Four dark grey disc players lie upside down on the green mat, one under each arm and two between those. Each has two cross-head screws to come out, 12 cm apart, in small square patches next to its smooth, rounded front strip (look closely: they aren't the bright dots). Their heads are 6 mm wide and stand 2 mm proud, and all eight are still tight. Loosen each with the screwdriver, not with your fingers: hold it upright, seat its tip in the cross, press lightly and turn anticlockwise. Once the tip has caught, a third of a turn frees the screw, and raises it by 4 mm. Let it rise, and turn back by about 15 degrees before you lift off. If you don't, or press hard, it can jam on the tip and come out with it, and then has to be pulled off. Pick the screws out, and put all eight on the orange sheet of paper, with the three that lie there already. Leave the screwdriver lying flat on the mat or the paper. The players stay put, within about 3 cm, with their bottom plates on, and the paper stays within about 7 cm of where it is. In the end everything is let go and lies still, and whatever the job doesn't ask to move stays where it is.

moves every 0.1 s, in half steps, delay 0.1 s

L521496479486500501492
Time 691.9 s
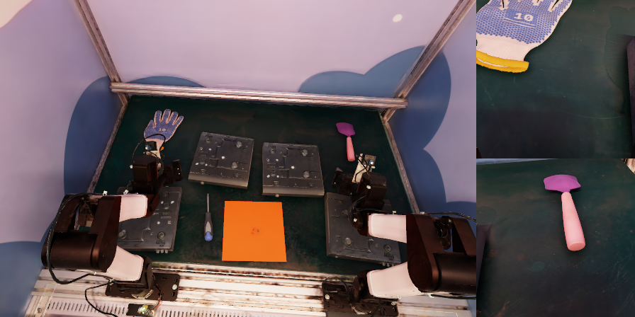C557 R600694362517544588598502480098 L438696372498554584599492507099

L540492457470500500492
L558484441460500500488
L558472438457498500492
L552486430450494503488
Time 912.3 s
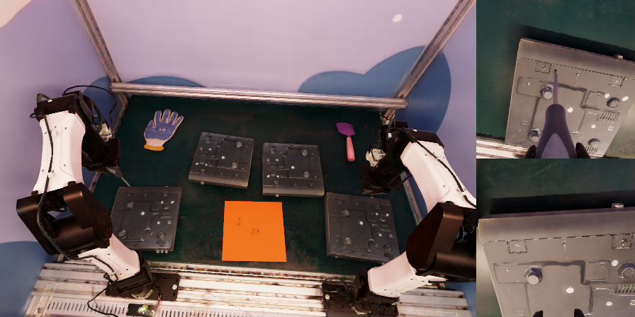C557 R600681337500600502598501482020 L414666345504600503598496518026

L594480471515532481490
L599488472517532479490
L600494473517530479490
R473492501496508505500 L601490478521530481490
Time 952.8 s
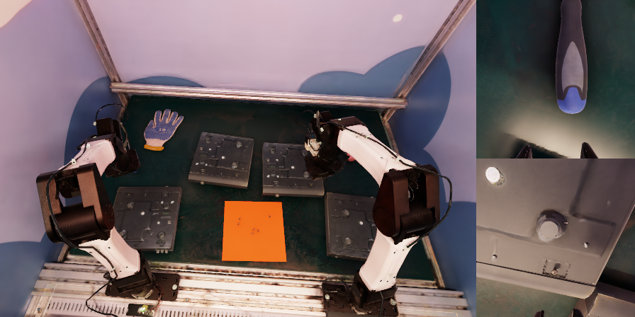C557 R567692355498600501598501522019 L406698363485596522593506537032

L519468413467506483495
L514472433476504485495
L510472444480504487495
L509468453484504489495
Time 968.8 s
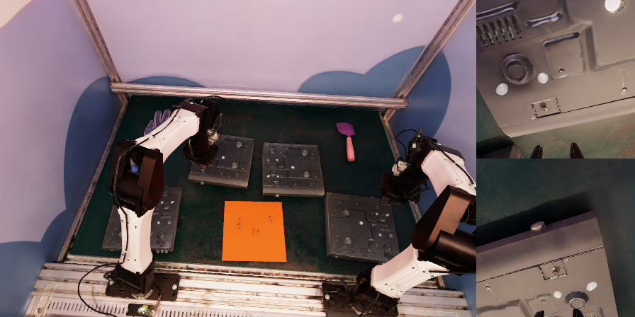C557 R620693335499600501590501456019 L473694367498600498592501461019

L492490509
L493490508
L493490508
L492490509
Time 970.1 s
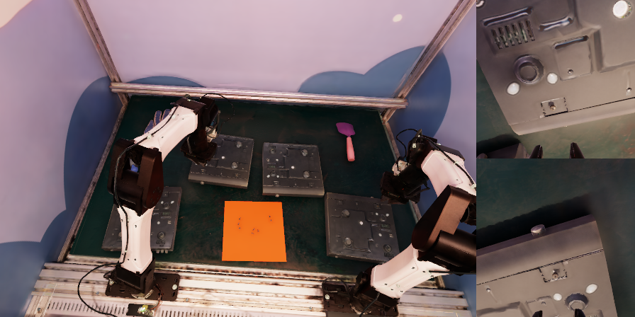C557 R620694336500600503590501456023 L471694368497600498592502462019

R495548491 L496544498
R497546492 L498538504
R497544492 L501534504
R494548489494500502500 L500534503
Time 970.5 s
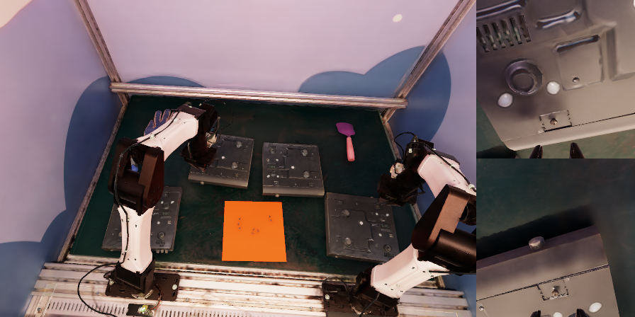C557 R620698336501600505590501456023 L471700368497600498592502462019

R495548486492500503500 L498534501
R495542486491500505500 L499528498
R495544486491500505500 L499526498
R493546485491500505500 L498526497
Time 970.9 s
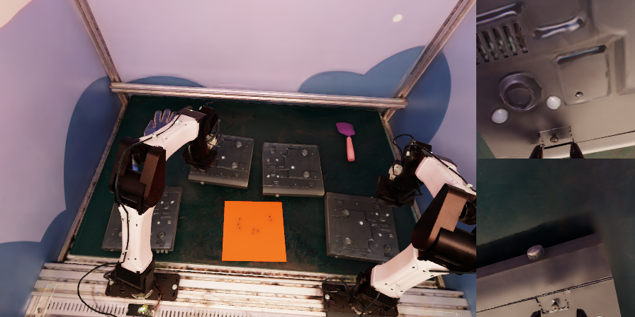C557 R621700337502600506590501456023 L471703368497600498592502462019

R492544483489498506500 L499526498
R491542482489500506500 L498524497
R491540482489500506500 L498522497
R491538482491500505500 L496518495
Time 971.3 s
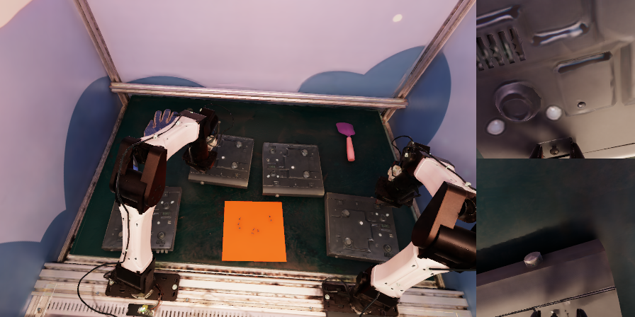C557 R621702337502600506590501456023 L471705368497600498592502462019

R491536482489500506500 L496516495
R490534480489500506485 L496514495498498501489
R490532480489500506485 L496514495498498501489
R490530480488500504492 L498514494497498500494
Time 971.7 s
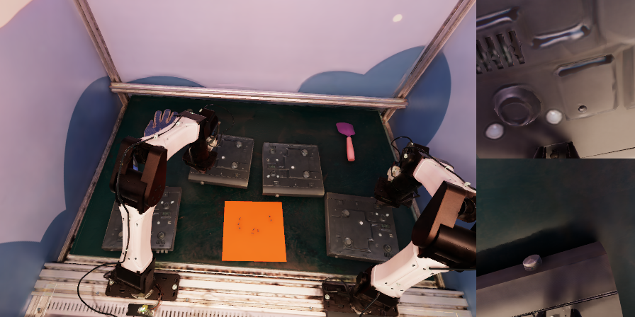C557 R621703337502600507590501456007 L471705368497600498592502462008

R490530480488500504500 L498512494
R491526482491498505500 L498512494
R493516485492498503500 L498512494
R494510489494498502493 L496512495498498501493
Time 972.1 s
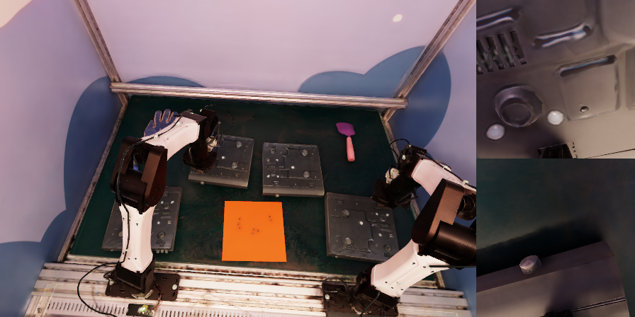C557 R620705336500600504590501456007 L471705368497600498592502462007

R494510489494500502493 L496512495498498501493
R496510488 L498512494
R496510488 L498512494
R496510488 L498512494
R496510488 L498512494
R496510488 L498512494
R496510488 L498512494
R496510488 L498512494
R496510488 L498512494
R496510488 L498512494
R496510488 L498512494
R496510488 L498512494
R496504488 L498512494
R496496488 L498512494
R496486488 L498512494
R496474488 L498512494
R494460489494492502496 L498512494
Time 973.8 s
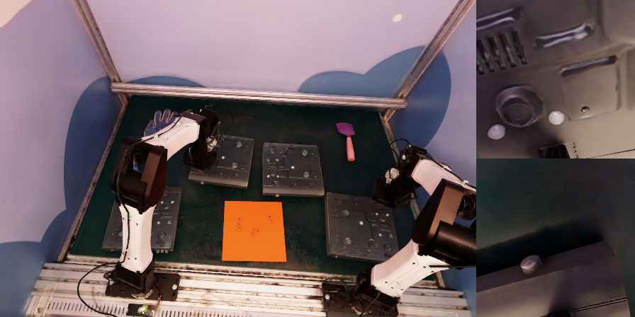C557 R620705336500600504590502456004 L471705368497600499592502462004

R493444488496484501496 L498512494
R487446487496476501496 L498512494
R483448491499472498496 L498512494
R460454490503472498496 L498512494
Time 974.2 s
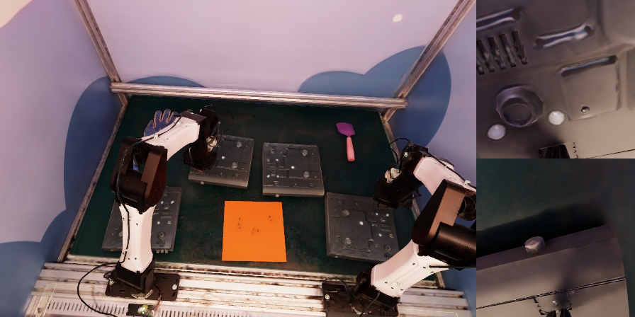C557 R619702334498600500592502461004 L471705368497600499592502462004

R436458489505472496496 L498512494
R433464486505476496496 L498512494
R426474476503478498496 L498512494
R426482476502482499496 L498512494
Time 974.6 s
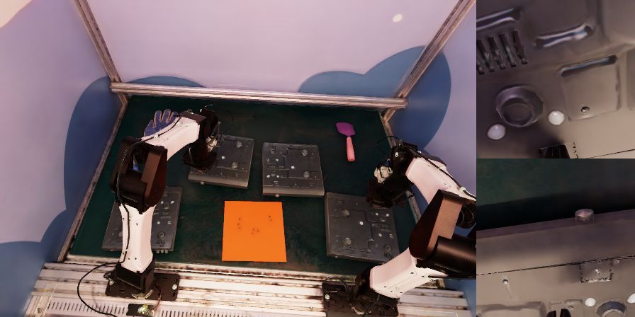C557 R610699332498600501596502474004 L471705368497600499592502462004

R419484474502484499496 L498512494
R416482476503486498496 L498512494
R416482476503488498496 L498512494
R418484475503488498496 L498512494
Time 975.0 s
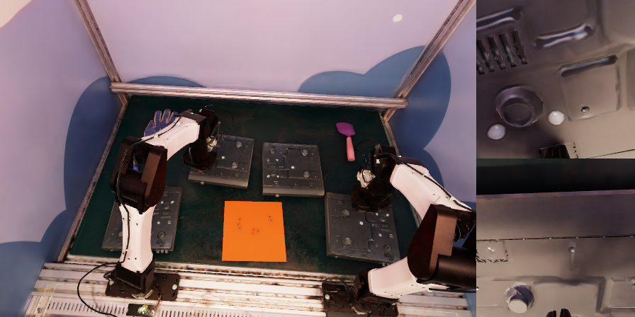C557 R597698328498600500599502485004 L471705368497600499592502462004

R419484474503488498496 L500512493
R420486471503490498496 L498512494
R421486473504490499496 L498512494
R422486474504492499496 L498512494
